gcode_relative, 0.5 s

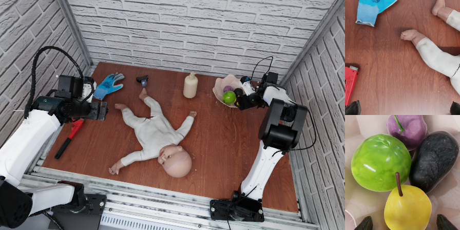R 500 -394 68, 47 24 -85, 41 -91 -3, 63. L 316 269 212, 56 -6 -82, -10 -100 0, 89. Camera -118 -47 846, 56 1 -83, 4 -100 2

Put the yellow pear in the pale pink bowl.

T1 G91 G1 X-22.8 Y15.3 Z54.3 A0.0 B-0.4 C-13.5 S87.2
T2 G91 G1 X0.0 Y0.0 Z0.0 A0.0 B0.0 C0.0 S89.8
